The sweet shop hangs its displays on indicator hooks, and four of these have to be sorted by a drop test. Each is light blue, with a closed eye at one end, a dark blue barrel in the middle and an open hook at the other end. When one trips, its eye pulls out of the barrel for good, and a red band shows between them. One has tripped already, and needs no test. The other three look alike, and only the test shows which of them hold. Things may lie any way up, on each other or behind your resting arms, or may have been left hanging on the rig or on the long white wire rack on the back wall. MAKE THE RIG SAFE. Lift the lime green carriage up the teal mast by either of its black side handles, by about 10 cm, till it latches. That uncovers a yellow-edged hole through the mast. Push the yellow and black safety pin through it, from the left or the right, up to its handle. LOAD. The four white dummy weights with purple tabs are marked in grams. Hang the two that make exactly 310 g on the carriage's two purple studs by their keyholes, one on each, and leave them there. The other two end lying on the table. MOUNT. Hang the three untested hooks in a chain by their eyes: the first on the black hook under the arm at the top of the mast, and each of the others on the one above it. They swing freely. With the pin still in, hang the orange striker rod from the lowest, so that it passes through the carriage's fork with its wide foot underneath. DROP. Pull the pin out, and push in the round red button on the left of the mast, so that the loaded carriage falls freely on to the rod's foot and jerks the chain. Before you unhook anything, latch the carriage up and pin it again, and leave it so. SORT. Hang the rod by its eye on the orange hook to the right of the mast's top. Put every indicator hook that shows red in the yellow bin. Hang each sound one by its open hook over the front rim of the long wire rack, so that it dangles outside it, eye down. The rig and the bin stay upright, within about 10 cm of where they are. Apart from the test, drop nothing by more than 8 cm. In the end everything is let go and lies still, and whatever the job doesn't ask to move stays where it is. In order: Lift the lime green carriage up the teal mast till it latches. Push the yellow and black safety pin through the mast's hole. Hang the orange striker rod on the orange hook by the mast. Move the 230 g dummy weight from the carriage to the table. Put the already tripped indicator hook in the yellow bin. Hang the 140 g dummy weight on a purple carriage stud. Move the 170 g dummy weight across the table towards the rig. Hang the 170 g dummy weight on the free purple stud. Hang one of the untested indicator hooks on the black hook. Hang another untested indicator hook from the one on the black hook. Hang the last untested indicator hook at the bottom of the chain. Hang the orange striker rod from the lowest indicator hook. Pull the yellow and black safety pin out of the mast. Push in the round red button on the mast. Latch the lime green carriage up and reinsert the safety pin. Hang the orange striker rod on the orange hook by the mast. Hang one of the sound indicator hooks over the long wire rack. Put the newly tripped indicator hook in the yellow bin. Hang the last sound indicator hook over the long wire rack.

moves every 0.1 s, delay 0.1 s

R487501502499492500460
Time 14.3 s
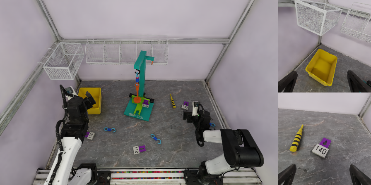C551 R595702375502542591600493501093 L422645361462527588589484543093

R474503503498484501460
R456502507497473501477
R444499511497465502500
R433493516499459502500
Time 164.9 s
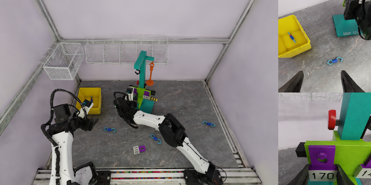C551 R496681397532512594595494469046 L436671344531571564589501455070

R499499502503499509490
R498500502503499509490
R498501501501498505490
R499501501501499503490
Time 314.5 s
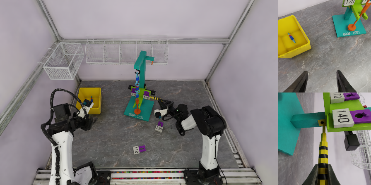C551 R539693391436506576503401511017 L436671344531571564589501455053

R492502501
R492502500
R492502500
R492502500
R492502500
R492502500
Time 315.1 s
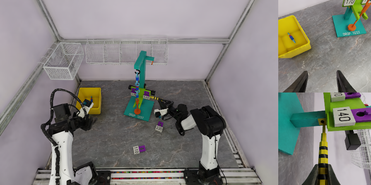C551 R539693392437507577503401511017 L436671344531571564589501455053

R492501500
R493501499
R492501499
R492501499499497500490
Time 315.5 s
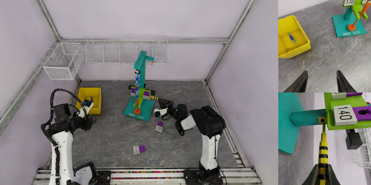C551 R539694392438507578503401511017 L436671344531571564589501455053

R492501498499497500490
R492501498499497500490
R492502497499497500490
R492502496499497500490
R491503495499497500490
R491503494499497500490
R491503493499497500490
R491502492499497500490
R490502491499497500490
R490502490499497500490
R489502489499497500490
R489502488499497500490
R489502489499496500490
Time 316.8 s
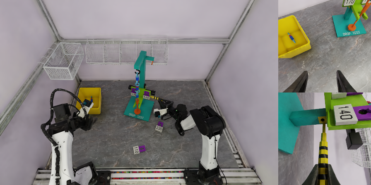C551 R539694392439507579503401511017 L436671344531571564589501455053

R490502489499496500490
R490502489499495500490
R490502489499495500490
R489502489499495500490
R489502489499495500490
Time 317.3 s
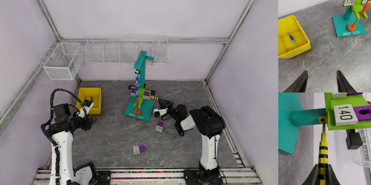C551 R539694392440507580503401511017 L436671344531571564589501455053

R490502490499495500490
R490502490499495500490
R490502490499495500490
R490502490499495500490
R490502490499495500490
R490502490498495500490
R490502490498495500490
R494502491499495500490
R497502492499495500490
R499501492499495500490
R501501492499495500490
R503501492499495500490
R505501492499495500490
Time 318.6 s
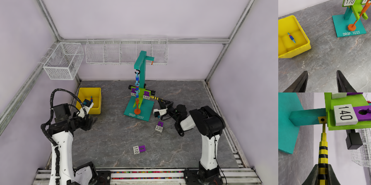C551 R539694392440507580503401511017 L436671344531571564589501455053

R506501492499495500490
R508501492499496500490
R509500493
R511499494
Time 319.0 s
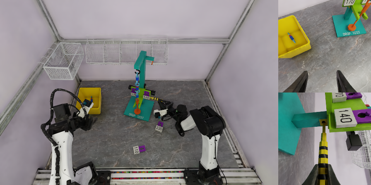C551 R538694390436507577503401512017 L436671344531571564589501455053

R512498496
R511498496
R510497497
R510497497
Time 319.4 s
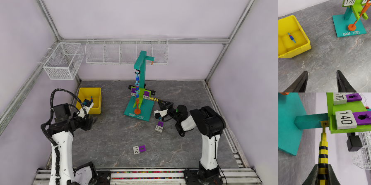C551 R538695390436508576502401512017 L436671344531571564589501455053

R510497497
R510497497
R509495499
R507492501
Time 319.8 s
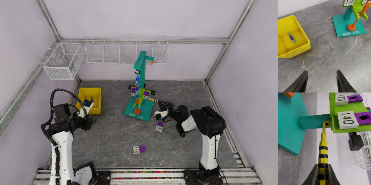C551 R539696388435509575502401514017 L436671344531571564589501455053

R505493502
R502497501
hold
hold
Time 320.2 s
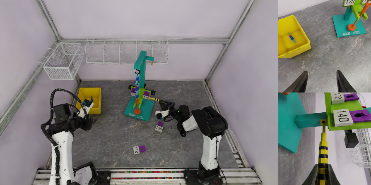C551 R540694389435507576503401512017 L436671344531571564589501455053

hold
R499501501
R496502502
R494502502
R493502503
R494502504
R492502505
R490502505
R489502505
